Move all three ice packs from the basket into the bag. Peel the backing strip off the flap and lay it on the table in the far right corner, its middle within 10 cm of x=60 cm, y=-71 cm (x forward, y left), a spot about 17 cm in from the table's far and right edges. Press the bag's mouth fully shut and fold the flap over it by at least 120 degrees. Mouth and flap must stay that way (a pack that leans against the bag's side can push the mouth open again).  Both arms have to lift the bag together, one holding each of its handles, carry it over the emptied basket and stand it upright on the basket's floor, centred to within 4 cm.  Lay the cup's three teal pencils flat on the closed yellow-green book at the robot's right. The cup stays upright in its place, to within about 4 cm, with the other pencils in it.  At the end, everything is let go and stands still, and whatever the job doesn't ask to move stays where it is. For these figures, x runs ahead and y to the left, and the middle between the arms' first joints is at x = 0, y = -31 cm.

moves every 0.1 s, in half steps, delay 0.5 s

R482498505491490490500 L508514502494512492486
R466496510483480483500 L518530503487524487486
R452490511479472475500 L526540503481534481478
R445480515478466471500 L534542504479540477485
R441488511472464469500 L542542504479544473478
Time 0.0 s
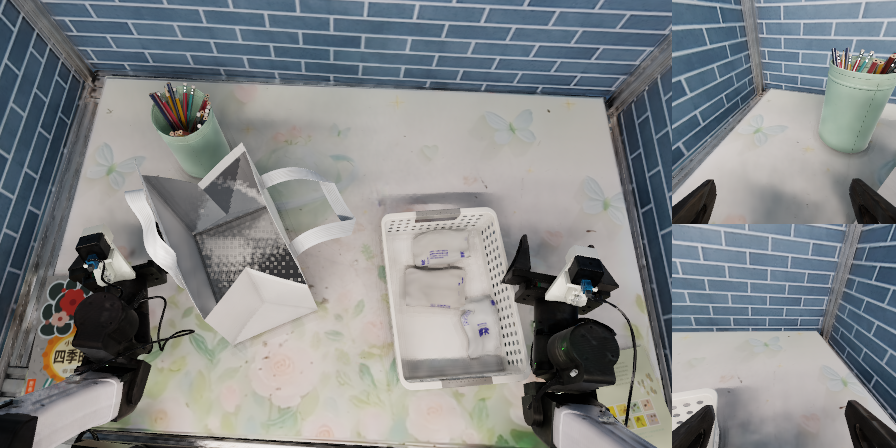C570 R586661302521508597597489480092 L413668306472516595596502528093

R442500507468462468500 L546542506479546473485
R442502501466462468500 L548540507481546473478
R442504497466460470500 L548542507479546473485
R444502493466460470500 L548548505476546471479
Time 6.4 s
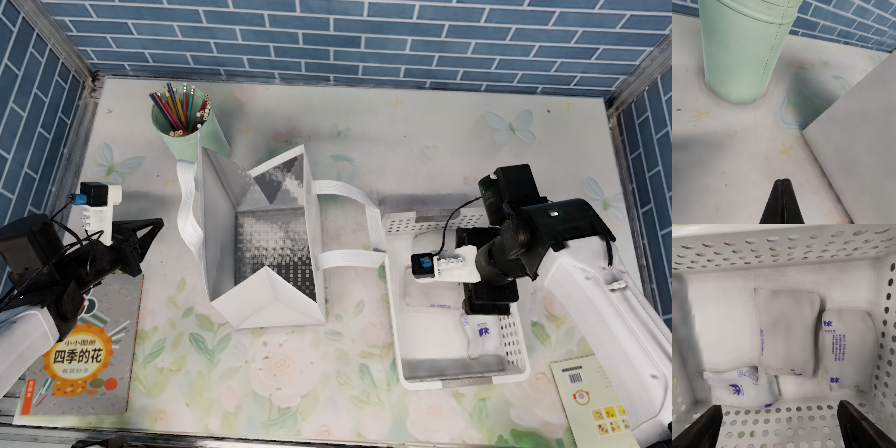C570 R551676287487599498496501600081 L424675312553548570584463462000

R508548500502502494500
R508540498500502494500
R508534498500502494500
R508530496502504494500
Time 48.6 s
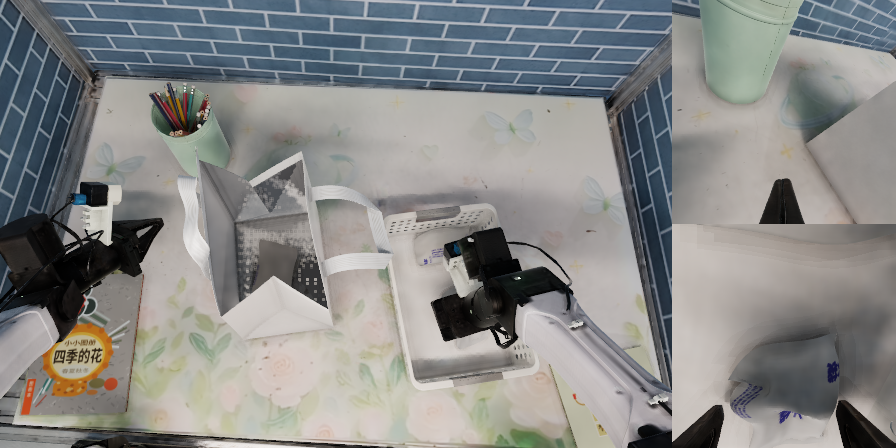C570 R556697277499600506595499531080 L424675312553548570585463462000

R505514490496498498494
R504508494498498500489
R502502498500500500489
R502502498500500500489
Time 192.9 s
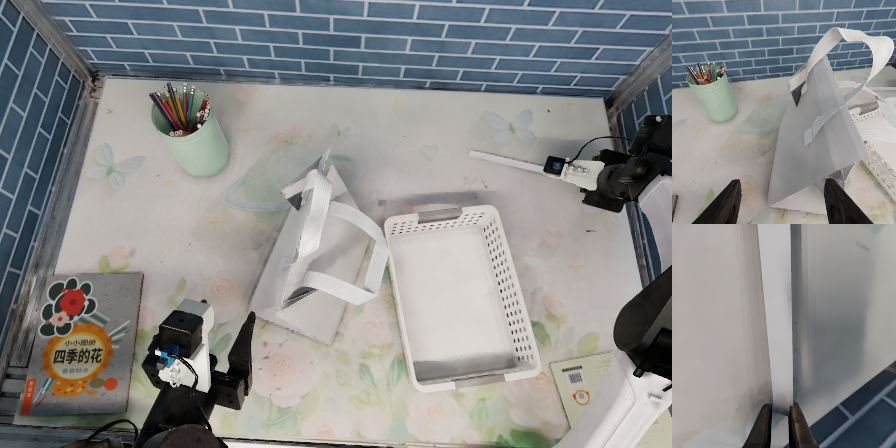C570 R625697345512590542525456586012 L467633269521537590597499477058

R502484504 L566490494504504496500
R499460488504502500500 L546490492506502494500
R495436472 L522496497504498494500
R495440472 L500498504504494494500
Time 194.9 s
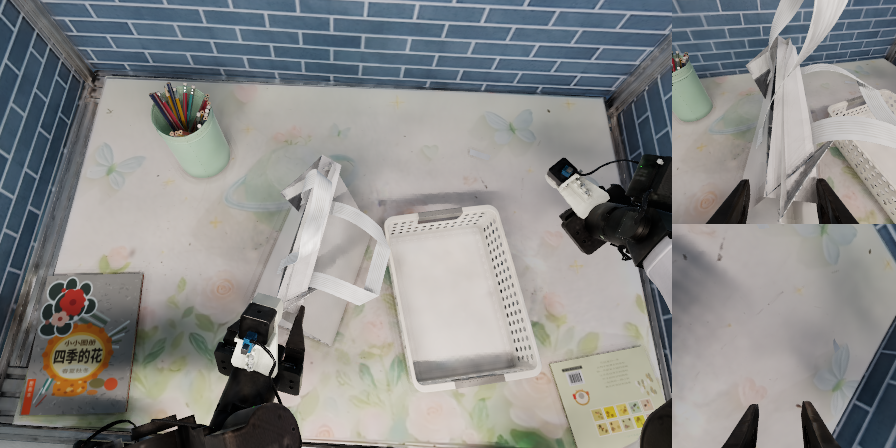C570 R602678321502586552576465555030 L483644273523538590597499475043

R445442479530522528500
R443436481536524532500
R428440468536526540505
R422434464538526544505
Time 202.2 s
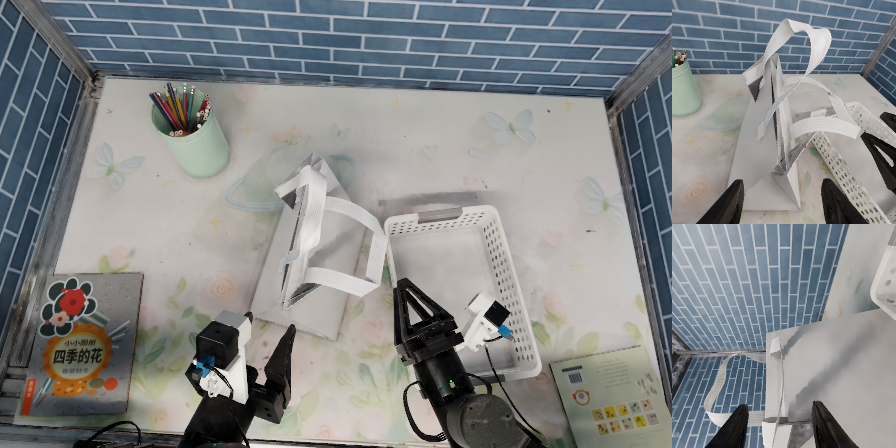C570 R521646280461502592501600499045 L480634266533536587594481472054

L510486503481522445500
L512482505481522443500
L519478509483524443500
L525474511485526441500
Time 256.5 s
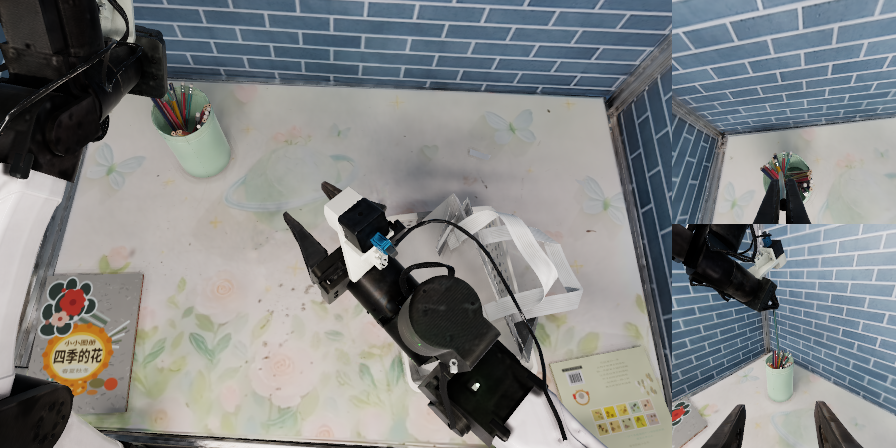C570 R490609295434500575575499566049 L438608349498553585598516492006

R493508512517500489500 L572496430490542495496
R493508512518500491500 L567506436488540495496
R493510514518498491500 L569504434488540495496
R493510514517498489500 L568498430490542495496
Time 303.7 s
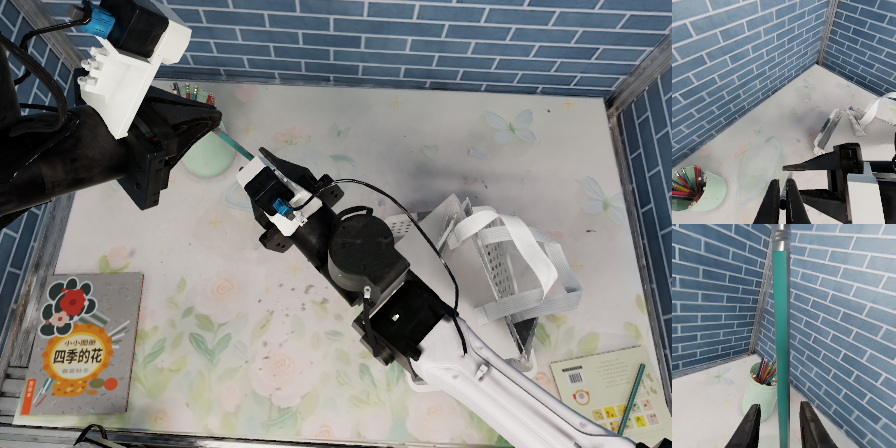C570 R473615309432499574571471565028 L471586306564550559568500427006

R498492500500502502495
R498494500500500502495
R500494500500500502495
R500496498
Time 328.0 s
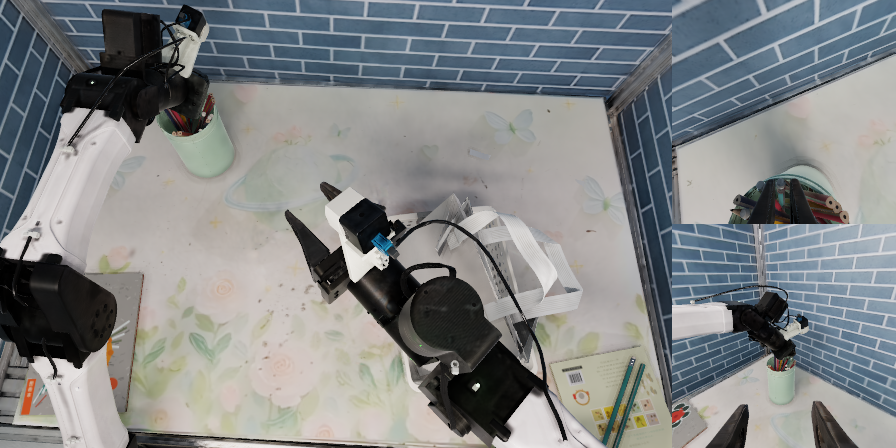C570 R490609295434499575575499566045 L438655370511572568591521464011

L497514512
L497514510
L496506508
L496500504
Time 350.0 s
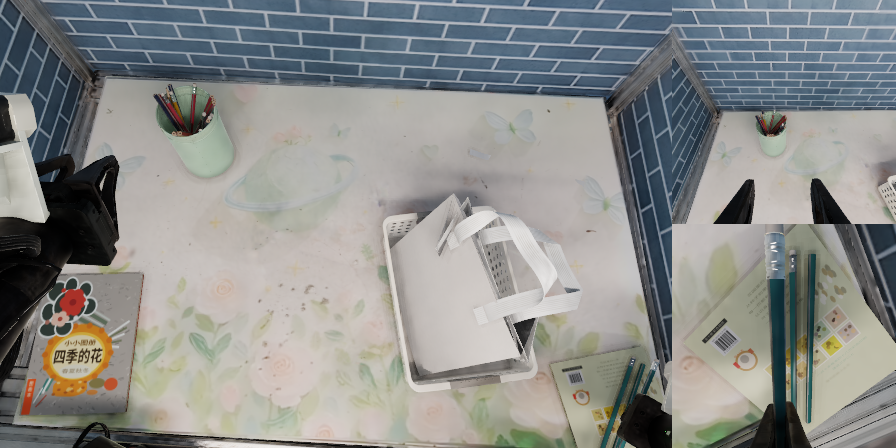C570 R613682237511598516586499449006 L441593298504542591600499495039

R500554500494504502495
R502532498
R500520498
R498512498498502502514
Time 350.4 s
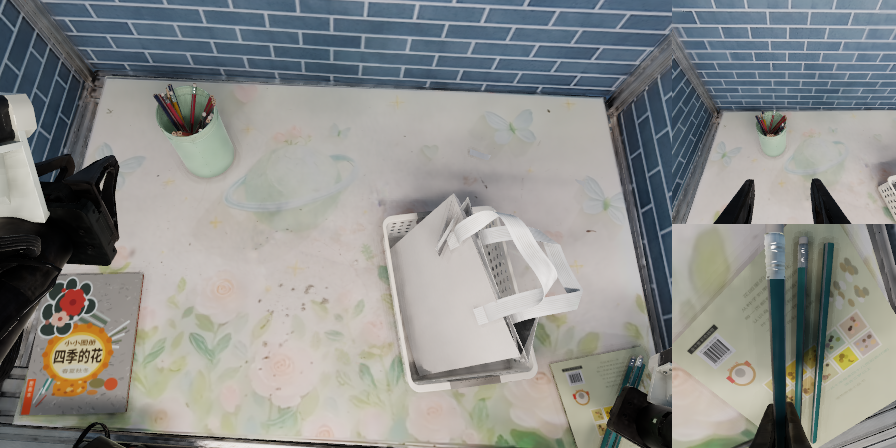C570 R613690239507599511587499451006 L441593298504542591600499495039

R494512496496502504510
R492514494496502504507
R492512494496502504500
R492510494
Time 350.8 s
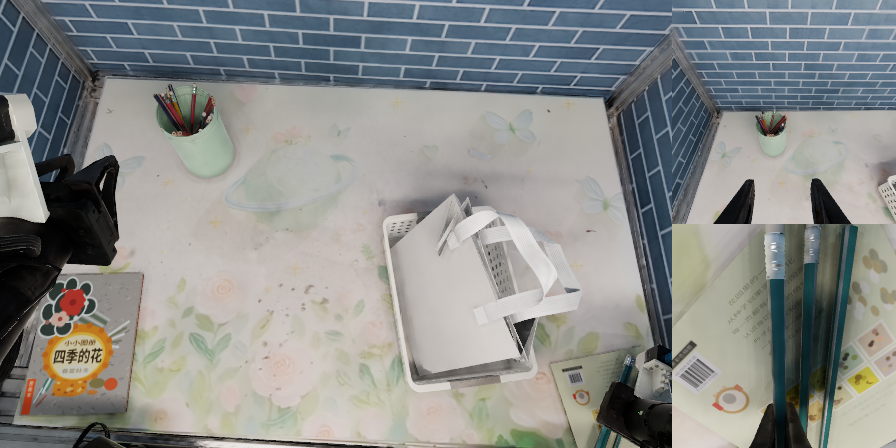C570 R613696239507599508587498450006 L441593298504542591600499495039

R492508494
R494506496
R496480498
R498454498
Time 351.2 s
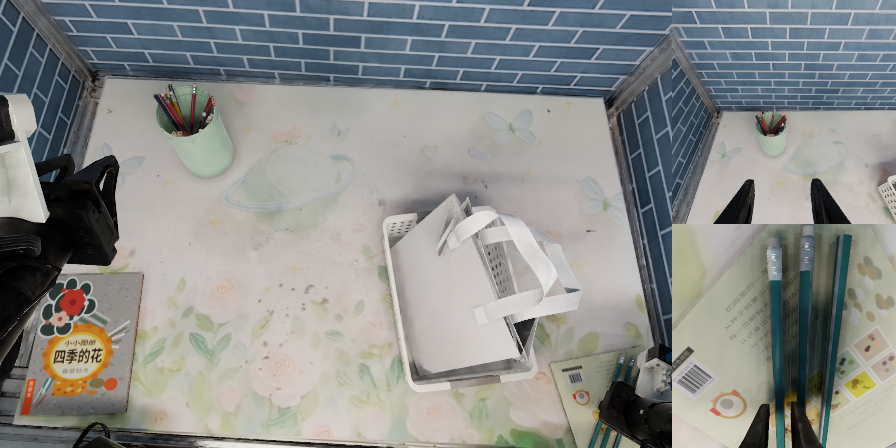C570 R614696240508599508586498450015 L441593298504542591600499495039

R502418500512502493500
R506388504523502485500
R500376502533500480500
R494376500535498482500
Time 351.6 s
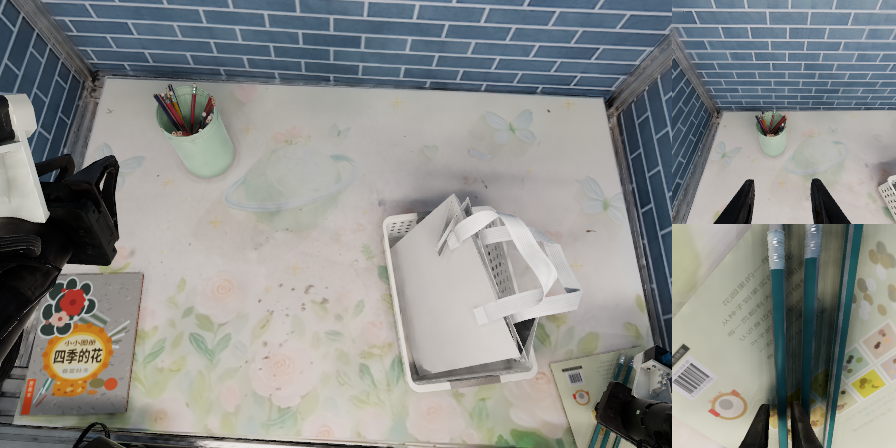C570 R613697239506600507586498449015 L441593298504542591600499495039

R488418501524494493500
R486454505514492499500
R486484507506492504500
R492488506506494502500
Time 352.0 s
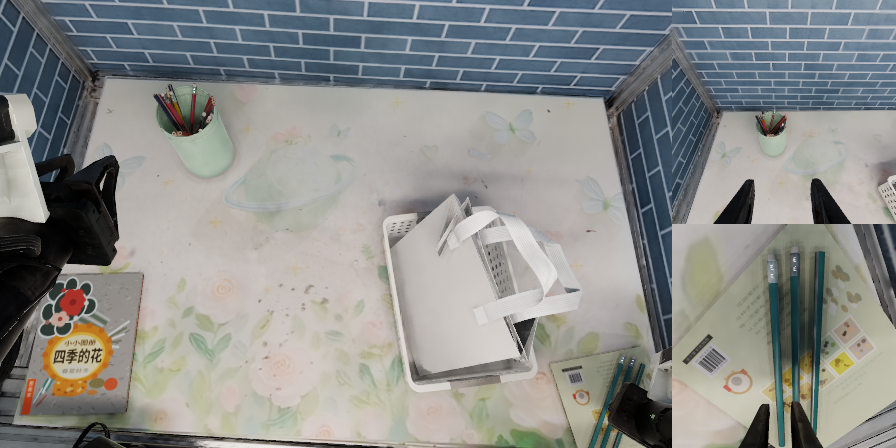C570 R614687240513598513585496448015 L441593298504542591600499495039

R496488506506494500500
R498486506506494500500
R500486506506496498500
R502486506
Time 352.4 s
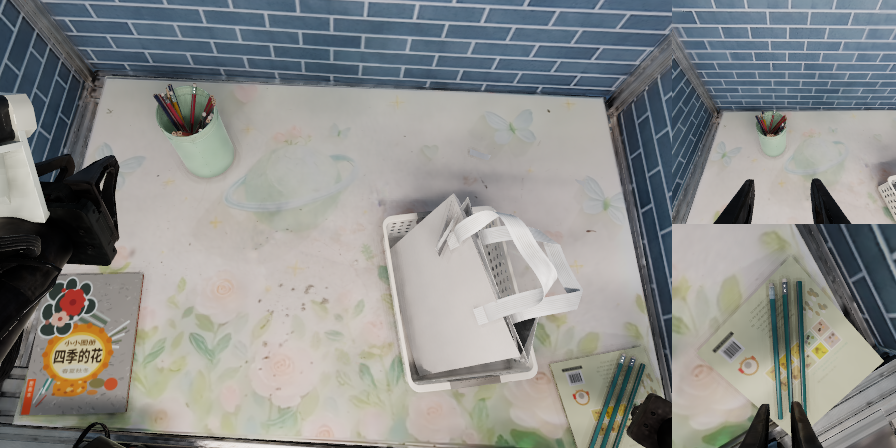C570 R614675239518596523584497447015 L441593298504542591600499495039

R504490504
R504494502
hold
hold
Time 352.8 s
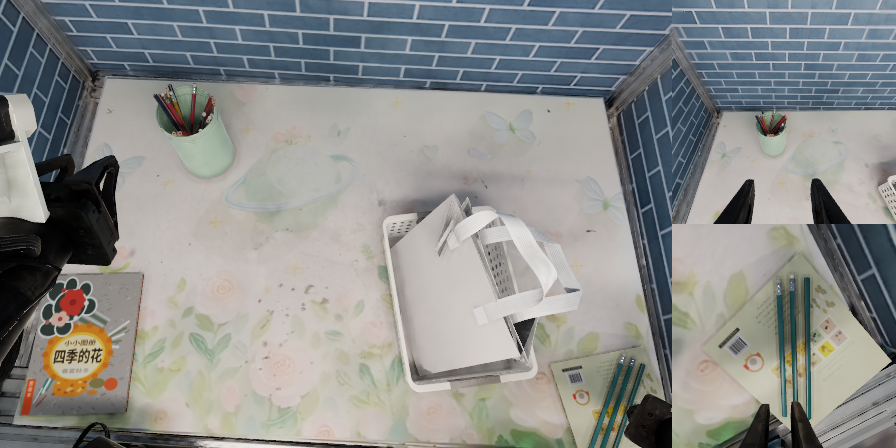C570 R613675239516596524586499448015 L441593298504542591600499495039

hold
hold
hold
hold
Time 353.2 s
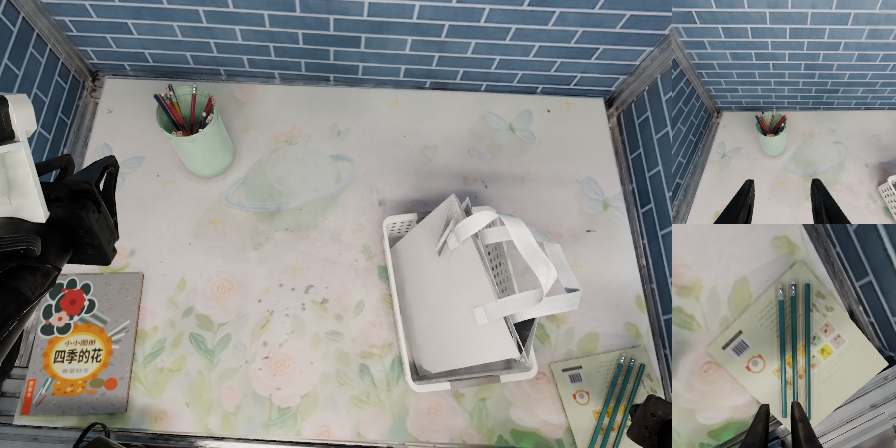C570 R613674240517595526586499449015 L441593298504542591600499495039

hold
hold
hold
hold
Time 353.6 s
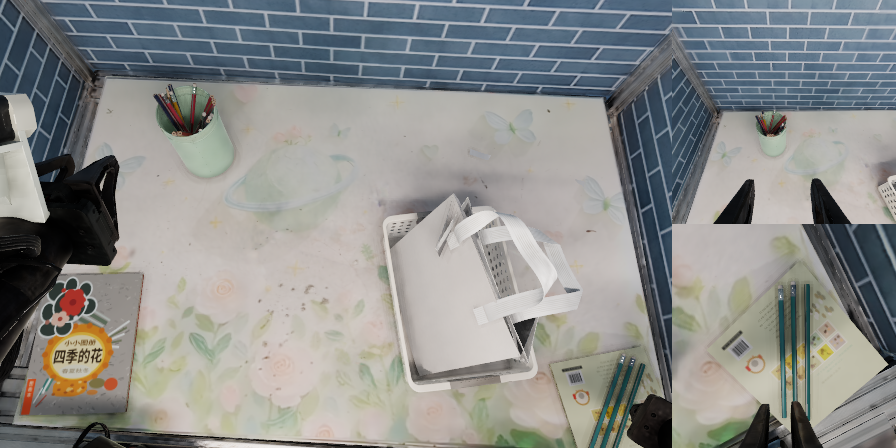C570 R613674240517595526586499449015 L441593298504542591600499495039

hold
hold
hold
hold
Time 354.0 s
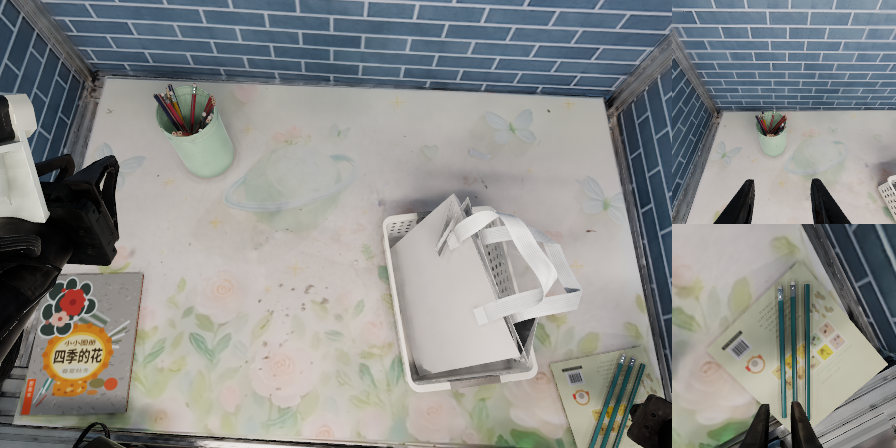C570 R613674240517595526586499449015 L441593298504542591600499495039

done
